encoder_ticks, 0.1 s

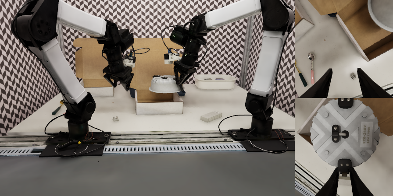R joints 45 85 69 -54 2 0, 243 -72 134, 26 21 -94, 70 -72 3, 24. L joints -36 63 48 -50 -11 -1, 225 181 121, 43 -9 -90, -50 -85 -15, 55. Camera -633 101 340, 95 -3 -30, -4 -100 0
2557,3021,2839,1436,2071,2045,24,1642,2768,2593,1480,1928,2041,55

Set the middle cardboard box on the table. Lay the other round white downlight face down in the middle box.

2561,3067,2839,1503,2023,1967,0,1700,2756,2601,1316,2084,2432,56
